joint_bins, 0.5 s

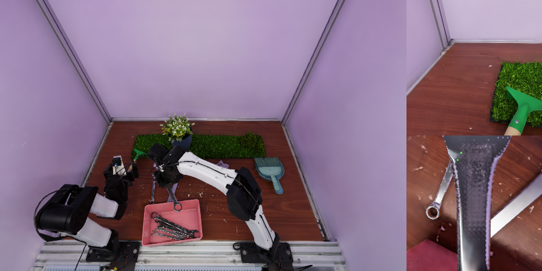R joints 58 119 109 -62 -5 30, 238 105 136, 8 28 -96, 48 -85 -21, 19. L joints -6 90 8 74 -22 4, 344 335 115, 95 28 -14, 27 -96 -12, 93. Camera -132 -65 886, 65 1 -76, 1 -100 -1

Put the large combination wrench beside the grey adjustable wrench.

119 173 183 125 139 187 0 128 128 128 128 128 128 255
